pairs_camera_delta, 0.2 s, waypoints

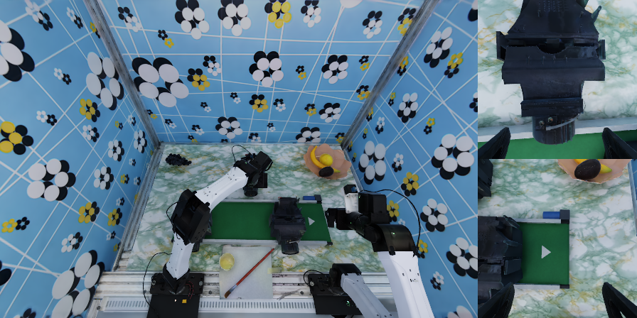R 374 204 739, -1 5 100, 100 0 1, 91. L 60 105 924, 8 22 97, 100 1 -9, 92. Camera 923, 0 -62 -78

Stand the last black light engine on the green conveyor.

R: position x=+0 y=+0 z=+0 rotation rx=+0.0 ry=+0.0 rz=+0.1 grip=+1 | L: position x=-1 y=+2 z=+1 rotation rx=-0.1 ry=-0.2 rz=+0.0 grip=+1
